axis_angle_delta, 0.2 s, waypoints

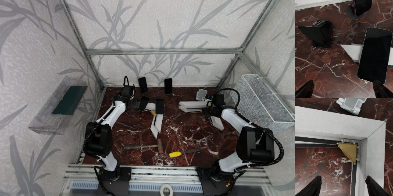R 392 -349 103, 49 -11 -86, 7 -98 17, 67. L 445 226 160, 58 0 -82, -12 -99 -8, 91. Camera -89 80 892, 62 3 -79, 1 -100 -3

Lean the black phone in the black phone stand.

right position: -1.6 -2.2 0.2; rotation: 0.16 0.98 -0.12 15.4; gripper: 6.6
left position: 0.4 -3.7 -0.2; rotation: 0.06 0.87 -0.48 15.5
